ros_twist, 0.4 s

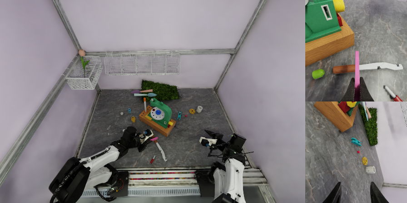R 221 -284 129, 78 45 -43, 57 -25 78, 42. L 201 74 88, 30 -77 -56, -92 -39 3, 6. Camera -113 59 888, 63 -1 -78, -2 -100 0

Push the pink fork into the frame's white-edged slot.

right_twist: {linear: {x: 0.000, y: 0.000, z: 0.000}, angular: {x: 0.00, y: 0.00, z: 0.00}}
right_gripper: {position: 0.043}
left_twist: {linear: {x: 0.044, y: -0.068, z: 0.032}, angular: {x: -0.01, y: 0.01, z: 0.58}}
left_gripper: {position: 0.000}
